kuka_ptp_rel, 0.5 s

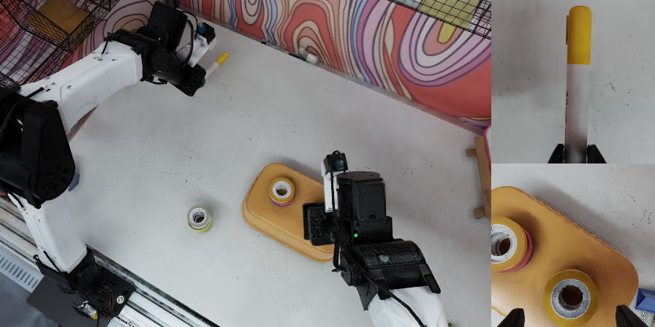R joints 35 94 73 -39 0 0, 338 -72 136, 41 28 -87, 56 -83 0, 66. L joints 4 117 92 -37 8 14, 501 320 91, 48 -10 -87, -19 -98 1, 15. Camera 142 -12 742, 32 18 -93, 47 -88 -1

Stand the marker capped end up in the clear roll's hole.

R: PTP_REL {A1 -0.11, A2 0.12, A3 -0.07, A4 -0.62, A5 -0.99, A6 -0.27}
R: GRIP(67.3)
L: PTP_REL {A1 -8.72, A2 -24.99, A3 -31.37, A4 21.75, A5 0.01, A6 -5.97}
L: GRIP(8.3)
